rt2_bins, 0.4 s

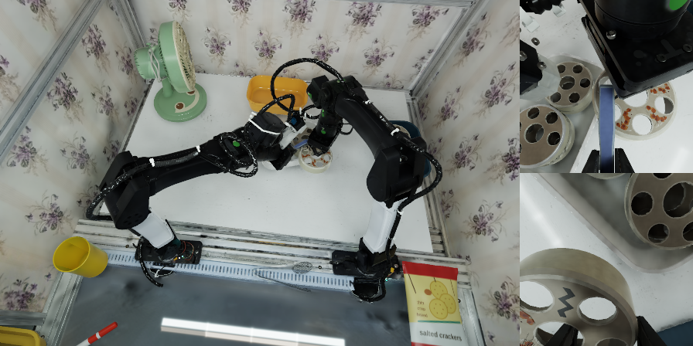R 322 -151 152, 0 -1 -100, 87 -49 0, 42. L 278 -56 199, 47 -63 -62, -80 -60 1, 10. Camera -196 8 894, 49 3 -87, 7 -100 0

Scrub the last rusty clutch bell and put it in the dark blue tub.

0 126 127 128 128 129 117 255 127 123 109 138 133 126 255
